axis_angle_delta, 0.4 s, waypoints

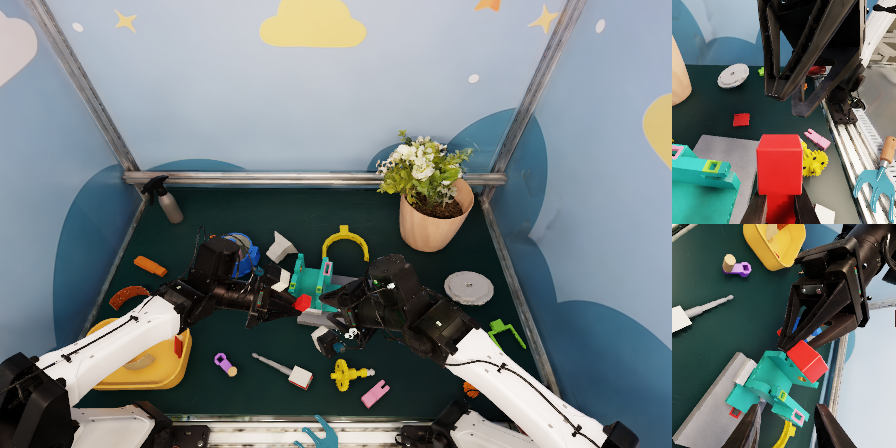R 203 -54 247, 34 76 -56, 55 32 77, 41. L 216 18 217, -6 -94 -33, -100 5 5, 17. Camera -117 -63 898, 63 0 -77, 0 -100 0

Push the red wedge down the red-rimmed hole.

right position: 0.0 0.4 0.1; rotation: 0.93 0.04 0.36 24.4; gripper: 4.4
left position: 0.8 -0.2 0.5; rotation: -0.21 -0.98 -0.06 22.7; gripper: 0.0
